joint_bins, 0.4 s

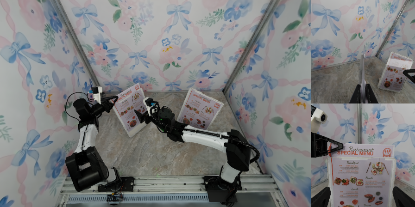R joints 59 101 75 23 14 -1, 329 143 317, 72 69 -4, 69 -72 3, 89. L joints 24 80 55 23 68 -21, 391 304 328, 71 -71 -1, -65 -65 39, 8. Camera -116 64 885, 64 1 -77, -1 -100 -2

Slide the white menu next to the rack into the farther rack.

128 128 128 128 128 128 248 127 127 118 136 127 129 0
